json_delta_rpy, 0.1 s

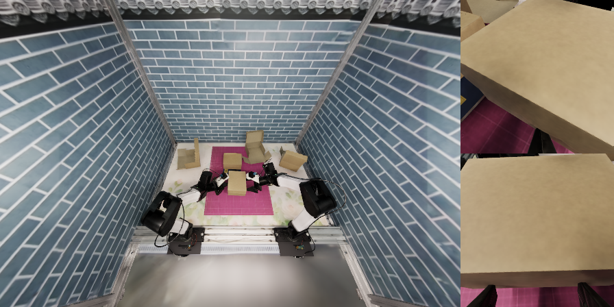R 278 -60 82, 1 86 -50, 100 -4 -4, 71. L 280 81 79, 38 -77 -51, -89 -46 3, 1. Camera -123 62 884, 64 -1 -76, 0 -100 1

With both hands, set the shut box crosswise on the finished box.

{"right": {"position": {"x": 10.1, "y": 1.6, "z": 7.0}, "rotation": {"roll": 0.7, "pitch": 0.2, "yaw": -0.4}}, "left": {"position": {"x": 11.4, "y": 2.3, "z": 7.3}, "rotation": {"roll": -0.9, "pitch": -0.4, "yaw": 1.5}}}
